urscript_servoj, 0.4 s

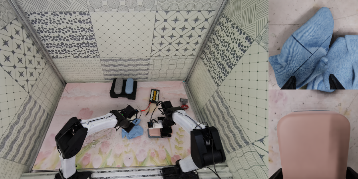R joints 9 88 52 -51 -11 -81, 248 -232 57, 0 20 -98, 100 0 0, 87. L joints -49 112 76 -35 -3 -3, 291 -16 48, 23 -22 -95, -70 -71 0, 48. Camera -79 -31 898, 63 -3 -77, -4 -100 1
servoj([0.1556, 1.5359, 0.9120, -0.8970, -0.1984, -1.4134]) # right
rq_move(15) # right
servoj([-0.8607, 1.9557, 1.3333, -0.6056, -0.0547, -0.0592]) # left
rq_move(123) # left

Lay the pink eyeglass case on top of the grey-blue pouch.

servoj([0.1205, 1.4721, 1.0651, -1.1200, -0.2001, -1.4497]) # right
rq_move(13) # right
servoj([-0.8648, 1.8641, 1.3846, -0.7479, -0.0521, -0.0632]) # left
rq_move(110) # left
